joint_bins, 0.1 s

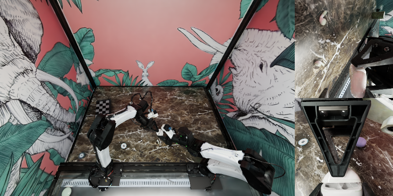R joints 47 62 16 22 -12 -5, 197 -41 117, 46 79 -40, 86 -50 0, 49. L joints -33 104 73 -51 53 -8, 216 -2 123, -38 -71 -60, -31 -51 80, 47. Camera -126 53 887, 63 -1 -77, 0 -100 0

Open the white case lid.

128 128 128 128 128 128 105 129 128 129 127 128 129 125
